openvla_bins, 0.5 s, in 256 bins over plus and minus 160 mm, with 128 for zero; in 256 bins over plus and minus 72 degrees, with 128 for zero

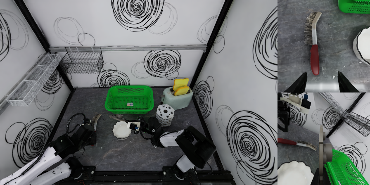R -74 180 785, -93 -25 28, 28 -96 9, 6. L -298 273 786, 2 10 99, 100 -5 -2, 56. Camera 882, -1 -67 -74

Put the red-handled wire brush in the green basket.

131 128 127 52 107 149 0 117 147 142 124 122 126 157
